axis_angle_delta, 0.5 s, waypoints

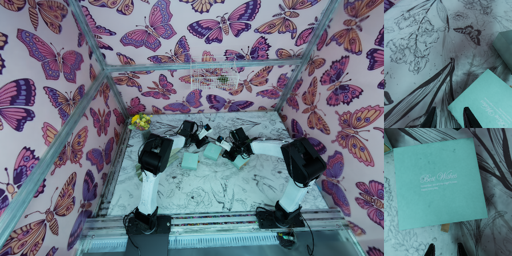R 348 -102 44, 31 41 -86, 79 -61 -1, 25. L 440 -8 70, 29 -77 -56, -94 -35 -1, 30. Camera -148 90 872, 65 0 -76, -3 -100 -2

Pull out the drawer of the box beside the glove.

right position: 1.1 1.5 -1.3; rotation: 0.01 -0.10 -0.99 7.4; gripper: 2.4
left position: -0.1 0.0 -0.3; rotation: 0.03 0.08 -1.00 7.2; gripper: 3.0
